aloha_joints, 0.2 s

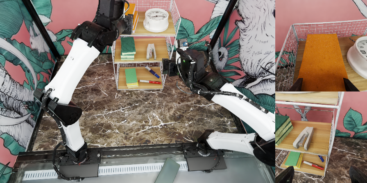R joints 38 61 62 -23 28 11, 319 -154 340, 93 13 -34, 14 -99 -1, 87. L joints -38 103 131 -48 -26 -9, 420 59 476, 92 -20 -32, -21 -98 0, 54. Camera -190 38 838, 57 -4 -82, -6 -100 0
[-0.661, 1.798, 2.278, -0.835, -0.445, -0.160, 0.58, 0.666, 1.062, 1.074, -0.396, 0.494, 0.186, 0.94]

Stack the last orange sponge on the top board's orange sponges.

[-0.653, 1.821, 2.279, -0.814, -0.423, -0.145, 0.14, 0.668, 1.062, 1.075, -0.397, 0.495, 0.186, 0.95]
